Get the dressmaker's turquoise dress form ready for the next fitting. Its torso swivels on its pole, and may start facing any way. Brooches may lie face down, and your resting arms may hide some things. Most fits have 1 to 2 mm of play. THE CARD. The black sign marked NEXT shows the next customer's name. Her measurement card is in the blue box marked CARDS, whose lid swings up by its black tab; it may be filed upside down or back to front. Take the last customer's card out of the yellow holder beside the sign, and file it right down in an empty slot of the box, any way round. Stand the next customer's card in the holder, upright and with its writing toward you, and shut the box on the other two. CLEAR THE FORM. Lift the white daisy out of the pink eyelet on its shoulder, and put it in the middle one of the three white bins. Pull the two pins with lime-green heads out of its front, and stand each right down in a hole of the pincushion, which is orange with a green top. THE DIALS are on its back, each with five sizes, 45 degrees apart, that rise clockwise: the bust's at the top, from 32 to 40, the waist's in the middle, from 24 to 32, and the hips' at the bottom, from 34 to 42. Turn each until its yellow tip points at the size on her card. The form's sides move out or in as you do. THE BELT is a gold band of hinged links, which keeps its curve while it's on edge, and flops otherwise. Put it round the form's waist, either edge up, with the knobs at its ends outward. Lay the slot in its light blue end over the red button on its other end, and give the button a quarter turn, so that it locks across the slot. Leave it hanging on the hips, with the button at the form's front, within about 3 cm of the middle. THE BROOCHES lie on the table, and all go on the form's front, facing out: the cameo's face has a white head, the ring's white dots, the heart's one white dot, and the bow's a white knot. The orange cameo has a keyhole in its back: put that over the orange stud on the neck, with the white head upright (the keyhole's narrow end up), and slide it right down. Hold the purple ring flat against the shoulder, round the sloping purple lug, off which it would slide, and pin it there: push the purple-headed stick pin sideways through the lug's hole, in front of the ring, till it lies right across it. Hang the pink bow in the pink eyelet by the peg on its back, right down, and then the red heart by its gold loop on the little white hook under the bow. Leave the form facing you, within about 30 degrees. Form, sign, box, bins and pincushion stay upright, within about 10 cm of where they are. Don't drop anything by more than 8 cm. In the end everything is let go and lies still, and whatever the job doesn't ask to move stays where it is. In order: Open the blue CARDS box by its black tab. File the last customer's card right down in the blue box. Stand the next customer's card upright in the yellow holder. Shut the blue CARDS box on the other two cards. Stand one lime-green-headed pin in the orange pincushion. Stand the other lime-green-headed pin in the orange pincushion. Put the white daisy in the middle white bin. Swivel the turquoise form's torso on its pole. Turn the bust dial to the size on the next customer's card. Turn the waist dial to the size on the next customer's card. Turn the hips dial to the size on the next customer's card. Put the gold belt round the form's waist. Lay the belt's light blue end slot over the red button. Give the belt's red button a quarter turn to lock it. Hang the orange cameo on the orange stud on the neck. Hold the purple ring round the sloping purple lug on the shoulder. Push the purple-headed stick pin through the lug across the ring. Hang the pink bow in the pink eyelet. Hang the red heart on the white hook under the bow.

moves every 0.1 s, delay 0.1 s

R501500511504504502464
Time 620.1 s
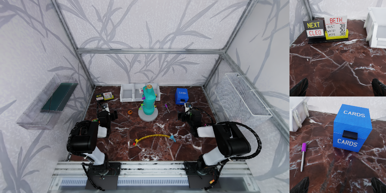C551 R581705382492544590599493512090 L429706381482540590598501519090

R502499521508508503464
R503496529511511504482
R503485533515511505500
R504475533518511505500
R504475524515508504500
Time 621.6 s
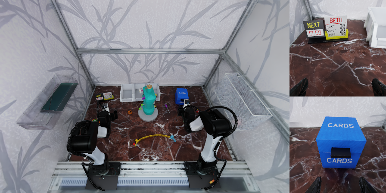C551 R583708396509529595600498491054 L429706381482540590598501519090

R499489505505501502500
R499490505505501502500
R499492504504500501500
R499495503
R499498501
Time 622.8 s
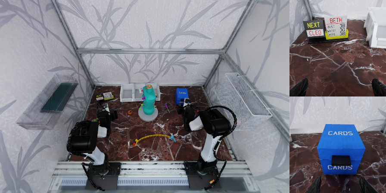C551 R583705400509523597600501490054 L429706381482540590598501519090

R506505515
R506508511497500500500
R505510510497500499500
R503509507496499499500
R502508506496499499500
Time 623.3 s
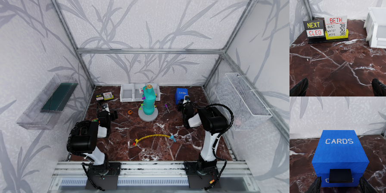C551 R584705406511522597599501489054 L429706381482540590598501519090

R503507507497499499500
R503507508497499499500
R503509508497499499500
R503508505496499499500
R503507503497499499500
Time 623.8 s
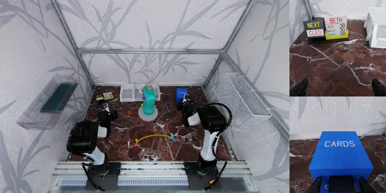C551 R584705409511522597599501489054 L429706381482540590598501519090

R502507500497499499500
R502507500497499499500
R502506500497499499500
R502505500497499499500
R502505500
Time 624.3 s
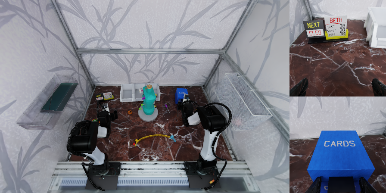C551 R585706409511523597599501489054 L429706381482540590598501519090

R501503500
hold
hold
hold
hold
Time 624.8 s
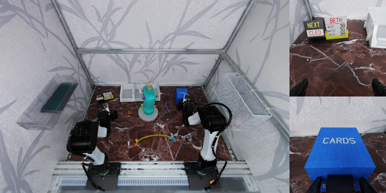C551 R585707409510525596599500489054 L429706381482540590598501519090

R500498500501500500495
R500498500501500500495
R500498500501500500495
R500498500501500500495
R500499500501500500495
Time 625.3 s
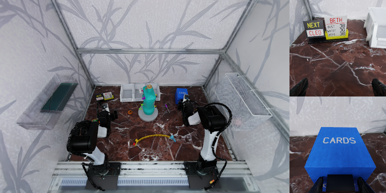C551 R585707409510526596599500489046 L429706381482540590598501519090

R500498500501500501495
R500498500501500501495
R500499500501500501495
R500499500501500501495
R500499500500500500495
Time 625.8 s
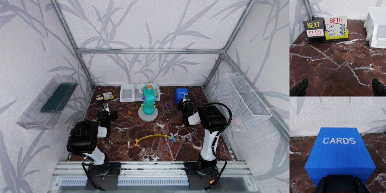C551 R585707409510525596599500490037 L429706381482540590598501519090

R500500500500500500495
R501500500500500500495
R501500500500500500495
R501500500500500500495
R501485502498500500509
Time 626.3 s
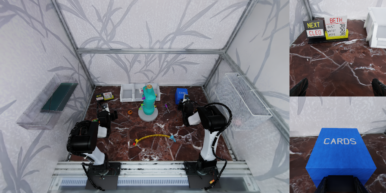C551 R585707409510525596600500490036 L429706381482540590598501519090

R502470505497500500500
R502458510495500501500
R502448515496500501500
R502444522497500501500
R502448524496500501500
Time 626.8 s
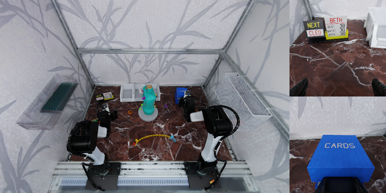C551 R585695414509530595600500491036 L429706381482540590598501519090

R503457527494501501500
R503463527493501501500
R504467530493500501500
R504473533493500501500
R504481537493500501500
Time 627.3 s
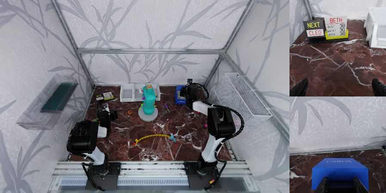C551 R586680427509536593600501490036 L429706381482540590598501519090

R504486539492500500500
R504493539492500501500
R504499536492500501500
R503503524493500500500
R502506519494500500500
